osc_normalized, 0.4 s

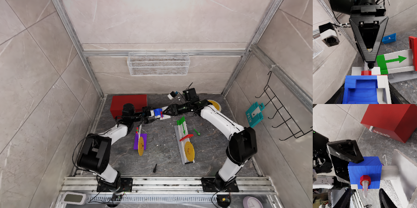R 352 3 251, 8 87 -49, 51 -45 -73, 45. L 355 60 239, 25 -96 -8, -84 -18 -50, 56. Camera -116 60 901, 64 0 -77, 0 -100 0

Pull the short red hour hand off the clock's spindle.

[-0.012, 0.014, -0.004, -0.004, 0.001, -0.005, 0.03, -0.004, -0.003, 0.012, -0.009, -0.003, -0.017, 0.67]
